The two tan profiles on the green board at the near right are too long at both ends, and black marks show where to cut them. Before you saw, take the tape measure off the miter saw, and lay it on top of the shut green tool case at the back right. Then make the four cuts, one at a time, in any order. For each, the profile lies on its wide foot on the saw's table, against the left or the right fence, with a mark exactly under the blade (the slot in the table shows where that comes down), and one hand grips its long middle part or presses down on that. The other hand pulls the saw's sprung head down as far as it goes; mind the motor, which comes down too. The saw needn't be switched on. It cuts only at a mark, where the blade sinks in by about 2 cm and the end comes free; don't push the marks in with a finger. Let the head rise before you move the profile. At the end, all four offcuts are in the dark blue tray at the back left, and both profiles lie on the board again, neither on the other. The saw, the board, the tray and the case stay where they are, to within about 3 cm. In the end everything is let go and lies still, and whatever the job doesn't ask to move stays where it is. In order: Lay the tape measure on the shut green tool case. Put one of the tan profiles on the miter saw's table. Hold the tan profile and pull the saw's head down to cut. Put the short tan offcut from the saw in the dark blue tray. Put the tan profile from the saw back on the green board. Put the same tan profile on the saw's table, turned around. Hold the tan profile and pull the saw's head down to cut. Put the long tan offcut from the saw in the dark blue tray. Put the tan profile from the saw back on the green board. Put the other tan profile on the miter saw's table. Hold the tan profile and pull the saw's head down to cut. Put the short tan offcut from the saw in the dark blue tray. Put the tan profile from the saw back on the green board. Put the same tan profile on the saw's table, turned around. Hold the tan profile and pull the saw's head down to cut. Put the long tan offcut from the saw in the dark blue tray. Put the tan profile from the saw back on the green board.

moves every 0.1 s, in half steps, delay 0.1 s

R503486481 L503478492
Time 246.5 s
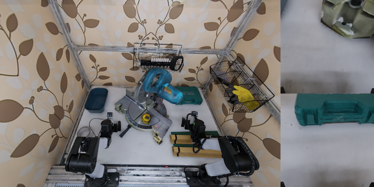C550 R600713368511543590599496490095 L453720364504556583600496499095

R505472463 L506458487
R509446427 L512416474
R509430404 L514388466
R499446397490498501500 L518392464496502500500
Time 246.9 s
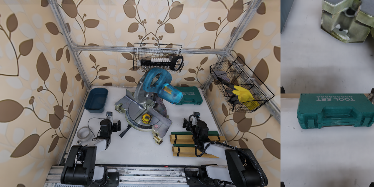C550 R601701360511537592599497489095 L454708362504552585600496497095

R489478403479498499500 L515414462490502501500
R479514406465498499500 L513446458483502501500
R483530430465500499500 L508480465480502501500
R476516437469502499500 L512468470485504502500
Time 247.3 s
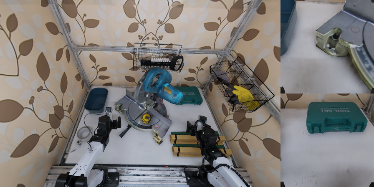C550 R597694347507539592600497493095 L457693359507551586600496495095

R466504438474504500500 L517452473490508501500
R451492433476504501500 L526426474494512501500
R474490448481510500500 L520436480498510499500
R481492452483514501500 L526440478497514501492
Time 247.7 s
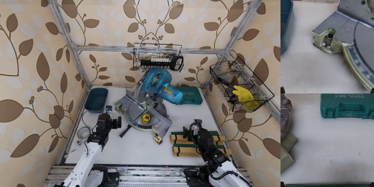C550 R586693339500548588600498501095 L459683356509552585600496491095

R476498452479516499500 L530446476494520501492
R456492446479512499500 L538430474496526502495
R474490459487514499500 L530436479500522500500
R482490462488518500500 L533436478502522501500
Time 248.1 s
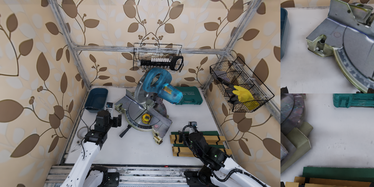C550 R578693332499556583600498503095 L462675354515553583599496485088

R478490460488520500500 L535438475499524502500
R453482455487514501500 L542424475499528502500
R471484467492514502500 L534436481499522502500
R475486477492518502500 L535444479499524502492
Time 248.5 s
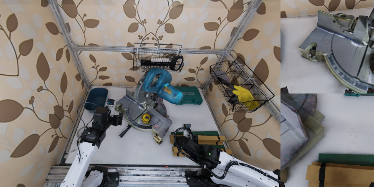C550 R568692326499564577600498503095 L467664352523551583597497475087

R467484481492518502500 L535450475495524504492
R441476481490516501500 L541434474496528502495
R456484486493512500500 L533442478499522502500
R462488500494516501500 L533444478499524502500
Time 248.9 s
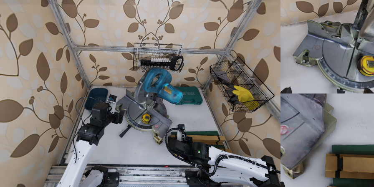C550 R557692322502570572600498499095 L472652350532550580593498464080

R457486511494518501500 L535446475496526502500
R433486519493518500500 L542430475497528501500
R449490513493512500500 L534444477499522502500
R455494519494512501500 L533446474499524502492
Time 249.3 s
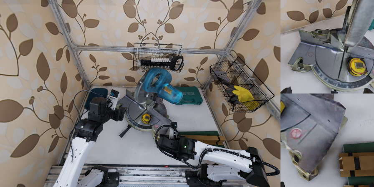C550 R547691325506572569600500491095 L477641348540550577589499454080

R454494527496514500500 L533448474496524502492
R440494542494518498500 L538432474499528502500
R458496532495514497500 L532448476499524502500
R466496535495516497500 L533450471497524501500
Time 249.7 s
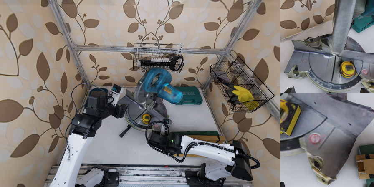C550 R536691330509574567599501486095 L481631346547549573584500446072

R465496537495516497500 L536448471496526502500
R447496549493518496500 L540432471496528502500
R466502535494516494500 L532450473496524502500
R470502533493516493500 L521482475494516501500
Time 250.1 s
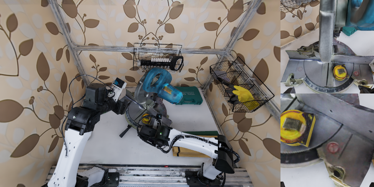C550 R526690338512575565598503479095 L486619345555547569578501438072

R470500535493516493500 L510510478492510502500
R458498544493518493500 L508512484493508503500
R474504533493516493500 L508508488496506502500
R485506524492514490500 L506504490497506501500
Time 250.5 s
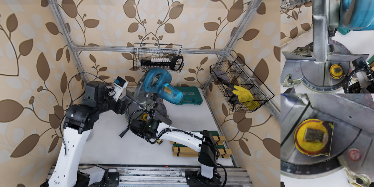C550 R517690344514576563596505473095 L486620343555550567577500436072

R494504517490512489500 L507502493
R491500521492512490500 L504500493
R498504518493512488500 L503498495
R504508512494510487500 L504498498
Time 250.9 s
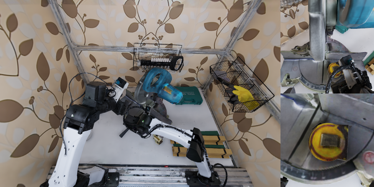C550 R510690348516578561595505468095 L487621342557551565575500434072

R509508508494508487500
R510506506493508488500
R512504508493508488500 L499496502
R509504508495508490500
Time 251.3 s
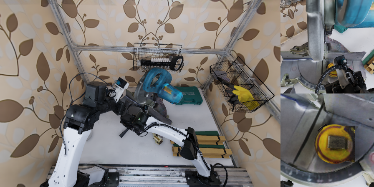C550 R508690350518578559594504466095 L487621342557551564575499434072

R510508506496506488500
R515508503494506487500
R519508500496504488500
R523506498496504488500
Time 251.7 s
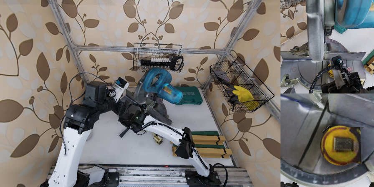C550 R506690351519579559593504464095 L487621342557551564575499434072

R523506498495504490500
R523506498495504490500
R522506500497504491500
R517506499498502492500
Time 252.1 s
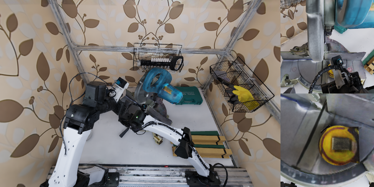C550 R507690351521579557593502463095 L487621342557551564575499434072

R512504500499502494500
R507504500
R504504500
hold
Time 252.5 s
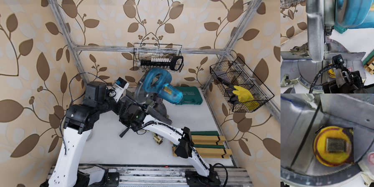C550 R509691351523579556593499463095 L487621342557551564575500434072

hold
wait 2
R507518514
R516536527
R523552541
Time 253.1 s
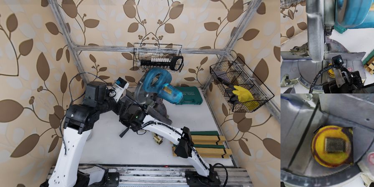C550 R511696352527579555592495462095 L487621342557551564575500434072

R519544552506498506500
R506524554509496513500
R496508550511494516500
R491502547511492516500
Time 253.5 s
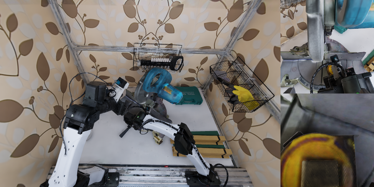C550 R517708359530579553591492459095 L487621342557551564575500434072

R492502535509492513500
R491504525503492509500
R492502512501492506460
R493500500498492503460
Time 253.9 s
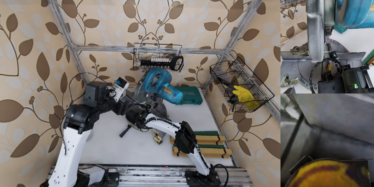C550 R516709364527578557591499459086 L487621342557551564575500434072

R496500495496492502474
R495500492494494501480
R497500493494494501479
R497500493494494501479
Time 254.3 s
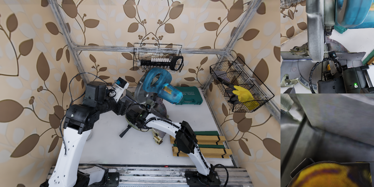C550 R516709365526577558592499460072 L487621342557551564575500434072

R497476493494494501490
R497452493494496501490
R519428467
R542406446
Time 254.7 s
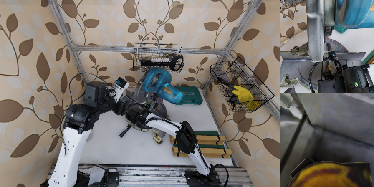C550 R516709363525579556593497462072 L487621342557551564575500434072

R558410432505500503490
R560412432512502508490
R550426433514502511490
R527446453514502511490
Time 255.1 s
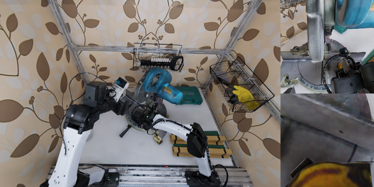C550 R529701351528581552593492464072 L487621342557551564575500434072

R526454460514502511490
R529456459516504512490
R542456446514504511490
R526450460516504512490
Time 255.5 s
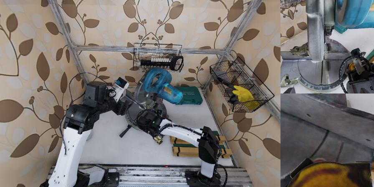C550 R537700342528581551593490464072 L487621342557551564575500434072

R528450461517504514490
R537456457516504512490
R553460446513502509490
R536458462515504510490
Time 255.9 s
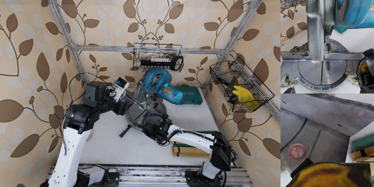C550 R544698333526581552593493464072 L487621342557551564575500434072

R544458476513500509490
R557464482512498508490
R577466480513494506490
R551464490512494508490
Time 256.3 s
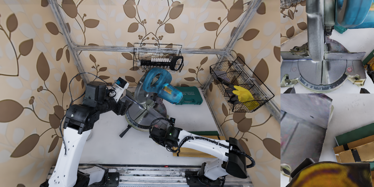C550 R554696327524581553594494466072 L487621342557551564575500434072

R552466512512492508490
R557472527511488505490
R575476531509484504490
R551470528511484505490
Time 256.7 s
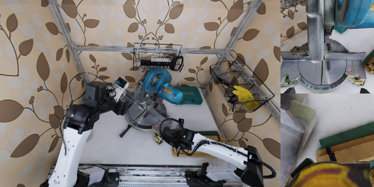C550 R567695327522582553595495468072 L487621342557551564575500434072

R541468536513478506490
R541474543511476505490
R556476550511476505490
R538470544514478504490
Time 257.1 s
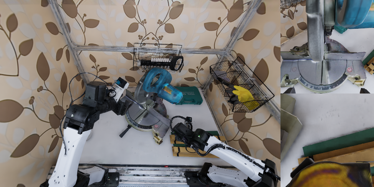C550 R579695330519582554596495474072 L487621342557551564575500434072

R526468555516476505490
R524470570516474505490
R539470584515478507490
R523464572517480506490
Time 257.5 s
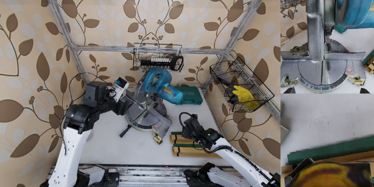C550 R589696335516584552598495479072 L487621342557551564575500434072

R506464583520478506490
R499466597520480506490
R508464617522486507490
R506452606525490506490
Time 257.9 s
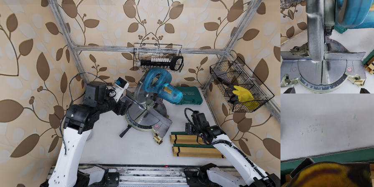C550 R593698341512586550599495485072 L487621342557551564575500434072

R499438616532490506490
R499436623532492506490
R508440636530494505490
R506442616530496505490
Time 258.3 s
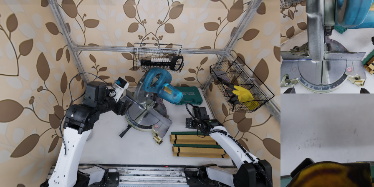C550 R596700354510586549599495487072 L487621342557551564575500434072

R506440616530496505490
R509440620530496505490
R515442636528498504490
R511444616529498502490
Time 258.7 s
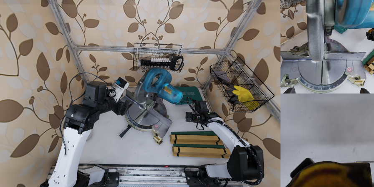C550 R599700366509586550599497488072 L487621342557551564575500434072

R510444614529498502490
R511444616529498502490
R517444632528498504490
R514444616528498501490
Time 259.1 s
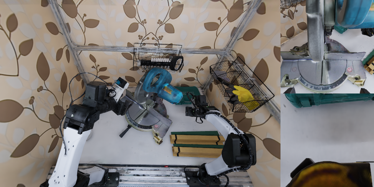C550 R602701377509586550599497488072 L487621342557551564575500434072

R515444614528498501490
R515444614528498501490
R519446629525498502490
R517450606523500501490
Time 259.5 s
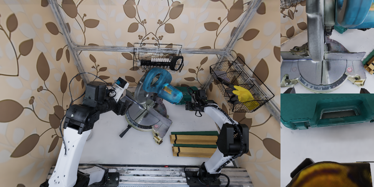C550 R605701390509585552599497488072 L487621342557551564575500434072

R515452602522500502490
R515454602521498501490
R519452619521498501490
R516454601521500501490
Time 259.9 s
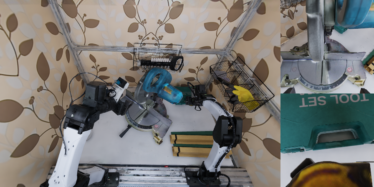C550 R608701400508584553599497488072 L487621342557551564575500434072

R518458595519500500490
R518460595518498502490
R520458613519498500490
R517460592519500500490
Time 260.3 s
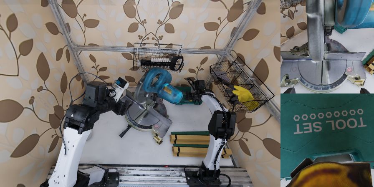C550 R612701415508584554599498488072 L487621342557551564575500434072

R516478582516500501490
R512492574515500503490
R514496582516498501490
R511492569516500501490
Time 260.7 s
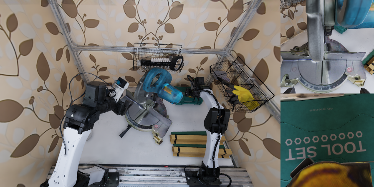C550 R614706424508584554599498488072 L487621342557551564575500434072

R508488555516500501490
R505480548519500500490
R505476551522498500490
R506474554523500501490
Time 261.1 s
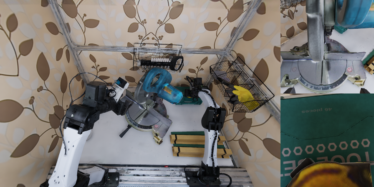C550 R615712426508585551599497489072 L487621342557551564575500434072

R506470554523500501490
R505474551523500501490
R505480548522500500490
R505484548519500500490
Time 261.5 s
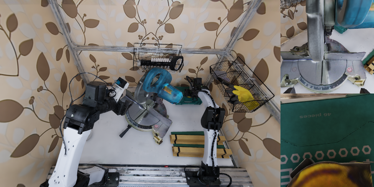C550 R616713428508584554599498489072 L487621342557551564575500434072

R504490545519500500490
R505490541516500501490
R503488533513500501490
R502488530513500501490
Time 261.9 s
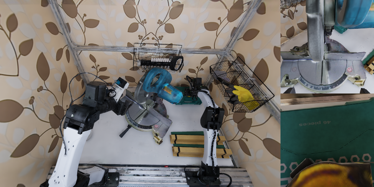C550 R616713430508583556599498489072 L487621342557551564575500434072

R502488530513500501490
R502488527513500501490
R502488527513500501490
R501488524512500500490
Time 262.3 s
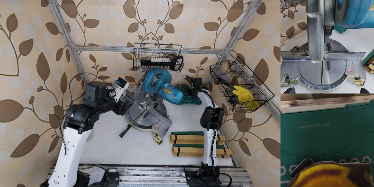C550 R616713431508582557599498489072 L487621342557551564575500434072

R500488519509500501490
R499488513507500500490
R499488509
R500488504
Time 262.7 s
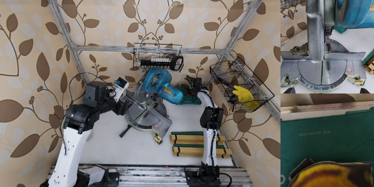C550 R616713433508581559599499489072 L487621342557551564575500434072

R500488504
R500488504
R500488504
R501488503
R499490502
R499490502
